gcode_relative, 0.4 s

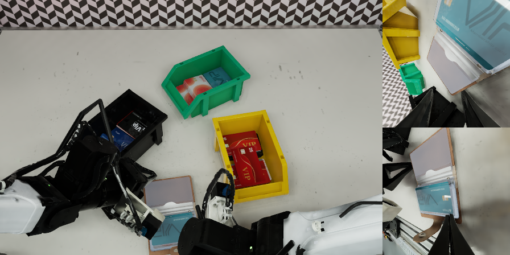R 104 -7 18, 39 43 -82, 3 -89 -45, 0. L 223 95 31, 46 -54 -70, -45 54 -71, 50. Camera -122 -3 715, 58 0 -81, 0 -100 0

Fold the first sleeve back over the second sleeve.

T2 G91 G1 X-9.5 Y-2.9 Z17.9 A-0.9 B-0.9 C-4.7 S50.3
